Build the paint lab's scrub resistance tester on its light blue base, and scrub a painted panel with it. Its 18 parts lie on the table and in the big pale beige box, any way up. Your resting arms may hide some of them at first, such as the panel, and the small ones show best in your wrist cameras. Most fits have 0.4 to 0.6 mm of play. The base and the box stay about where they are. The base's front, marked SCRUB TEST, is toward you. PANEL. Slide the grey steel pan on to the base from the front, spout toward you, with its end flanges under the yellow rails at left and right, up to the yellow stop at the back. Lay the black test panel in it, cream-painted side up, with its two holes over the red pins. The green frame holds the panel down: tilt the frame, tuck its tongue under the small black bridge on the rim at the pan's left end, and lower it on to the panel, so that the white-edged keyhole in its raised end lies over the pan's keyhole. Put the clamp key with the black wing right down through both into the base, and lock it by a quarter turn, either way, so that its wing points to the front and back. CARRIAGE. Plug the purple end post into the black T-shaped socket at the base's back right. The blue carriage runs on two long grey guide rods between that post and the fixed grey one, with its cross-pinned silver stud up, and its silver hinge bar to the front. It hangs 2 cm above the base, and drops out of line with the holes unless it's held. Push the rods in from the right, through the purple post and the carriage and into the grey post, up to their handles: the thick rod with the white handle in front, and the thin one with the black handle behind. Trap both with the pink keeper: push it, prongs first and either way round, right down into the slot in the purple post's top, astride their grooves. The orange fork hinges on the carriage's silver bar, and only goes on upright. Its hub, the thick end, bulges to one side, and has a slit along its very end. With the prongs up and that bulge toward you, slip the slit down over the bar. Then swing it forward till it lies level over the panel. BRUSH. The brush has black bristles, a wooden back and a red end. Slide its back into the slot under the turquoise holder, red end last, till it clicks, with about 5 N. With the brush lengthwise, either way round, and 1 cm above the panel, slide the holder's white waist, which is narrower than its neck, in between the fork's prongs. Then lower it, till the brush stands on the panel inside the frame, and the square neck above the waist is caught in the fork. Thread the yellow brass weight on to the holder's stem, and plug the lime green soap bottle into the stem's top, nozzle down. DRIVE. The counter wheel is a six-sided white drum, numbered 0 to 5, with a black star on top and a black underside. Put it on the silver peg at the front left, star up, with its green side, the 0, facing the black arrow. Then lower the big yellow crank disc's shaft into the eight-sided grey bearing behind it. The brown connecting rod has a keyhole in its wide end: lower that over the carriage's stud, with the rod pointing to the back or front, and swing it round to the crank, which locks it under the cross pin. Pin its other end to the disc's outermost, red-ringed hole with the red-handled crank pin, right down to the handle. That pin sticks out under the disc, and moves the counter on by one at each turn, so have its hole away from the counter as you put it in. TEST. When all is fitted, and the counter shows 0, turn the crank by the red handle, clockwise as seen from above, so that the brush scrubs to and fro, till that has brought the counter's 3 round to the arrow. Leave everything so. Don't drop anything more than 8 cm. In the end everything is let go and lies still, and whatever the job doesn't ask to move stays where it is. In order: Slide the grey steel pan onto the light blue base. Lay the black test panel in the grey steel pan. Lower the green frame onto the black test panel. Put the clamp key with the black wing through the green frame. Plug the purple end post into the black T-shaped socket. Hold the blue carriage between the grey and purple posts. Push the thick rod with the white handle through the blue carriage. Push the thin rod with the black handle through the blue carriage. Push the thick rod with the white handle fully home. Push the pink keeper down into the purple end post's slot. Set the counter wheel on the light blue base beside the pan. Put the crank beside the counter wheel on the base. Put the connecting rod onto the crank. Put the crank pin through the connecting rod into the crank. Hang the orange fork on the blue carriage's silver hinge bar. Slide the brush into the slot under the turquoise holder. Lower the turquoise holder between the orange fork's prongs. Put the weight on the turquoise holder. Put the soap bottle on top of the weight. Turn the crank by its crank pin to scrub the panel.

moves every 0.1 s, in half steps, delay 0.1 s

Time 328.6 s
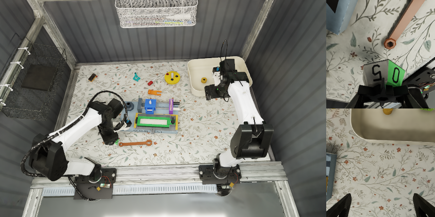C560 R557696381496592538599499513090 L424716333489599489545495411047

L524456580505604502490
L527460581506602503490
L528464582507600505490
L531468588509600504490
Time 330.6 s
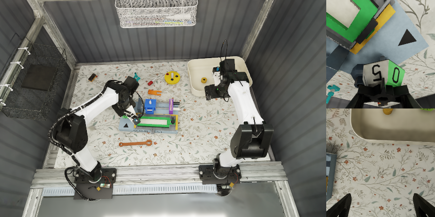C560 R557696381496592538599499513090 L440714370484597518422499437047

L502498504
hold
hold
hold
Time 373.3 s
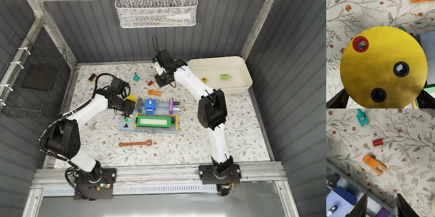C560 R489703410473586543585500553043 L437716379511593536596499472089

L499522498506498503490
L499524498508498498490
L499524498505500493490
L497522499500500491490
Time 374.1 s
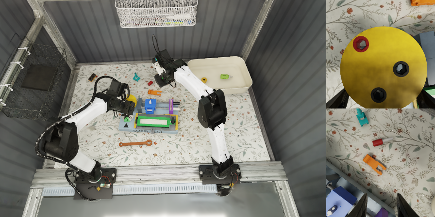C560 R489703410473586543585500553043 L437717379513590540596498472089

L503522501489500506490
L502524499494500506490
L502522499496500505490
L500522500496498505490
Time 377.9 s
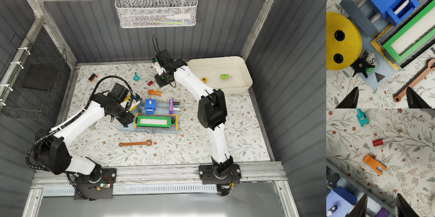C560 R489703410473586543585500553043 L445708358520595522565504424060

L533518430498570501491
L536530419496574502495
L538540410496576500500
L533544417494568501500
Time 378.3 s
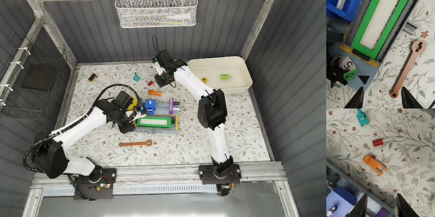C560 R489703410473586543585500553043 L450713347522597512536504407049

L525540428493556499500
L518526452496538497500
L512520464496528497500
L509508479498516496500
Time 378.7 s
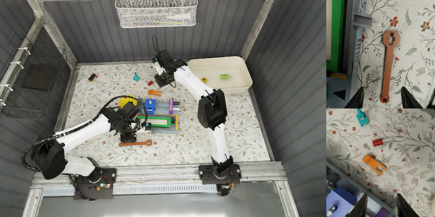C560 R489703410473586543585500553043 L454720336521598503510500401049

L507500487499510494500
L505498493499506494500
L502498492497504495500
L502498492498504496500
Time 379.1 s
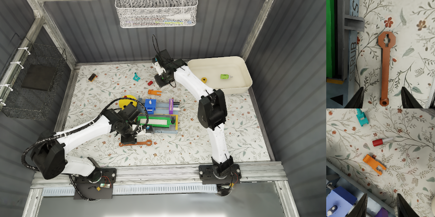C560 R489703410473586543585500553043 L455721335522598502506501400049

L502498490498504496500
L502498492
L502498495
hold
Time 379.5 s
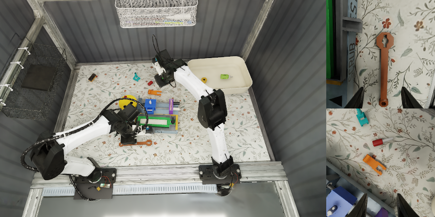C560 R489703410473586543585500553043 L455721334523597501505500400049

hold
hold
hold
L502518499
L505534497498502501500
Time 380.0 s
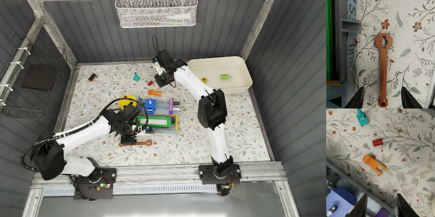C560 R489703410473586543585500553043 L455721334524597501504500400049

L508546498
L512546501
L514542504
L513534507
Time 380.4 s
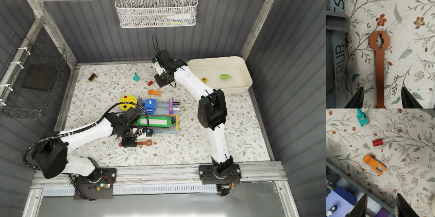C560 R489703410473586543585500553043 L455727332523597499503499400049

L511522508
L508518507
L507520505
L505524502
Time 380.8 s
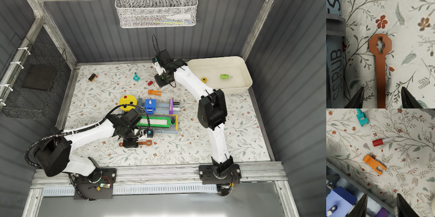C560 R489703410473586543585500553043 L456730333524597500502500400049

L505528502
L505520502
L504518503
L504514503
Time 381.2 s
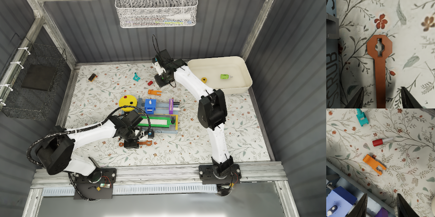C560 R489703410473586543585500553043 L457732333524597500501500400049

L501514502
L500512500
L500510500
L500510500
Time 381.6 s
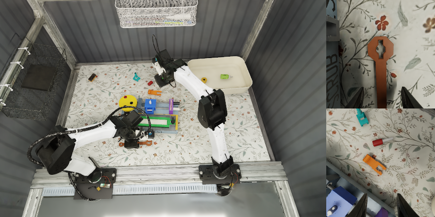C560 R489703410473586543585500553043 L457733333525597501501500400049

L498510501
L497508499
L498504501
hold
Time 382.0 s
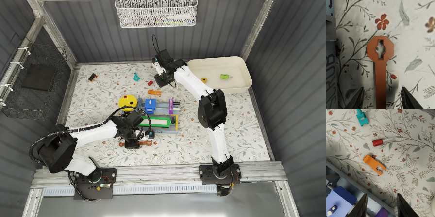C560 R489703410473586543585500553043 L457734333524597500503499400049

L498504501
L498508501
L498510501
L498510501
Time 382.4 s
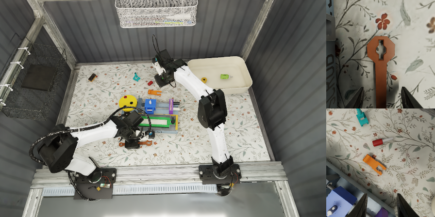C560 R489703410473586543585500553043 L457735333524597500503499400049

L501508502
L501508502
L501508502
L501508502
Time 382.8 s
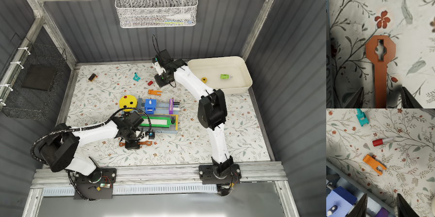C560 R489703410473586543585500553043 L457736333523597499503499400049

L501504502502502499492
L501502502502502499492
L498502501500502500460
L498502501500502500460
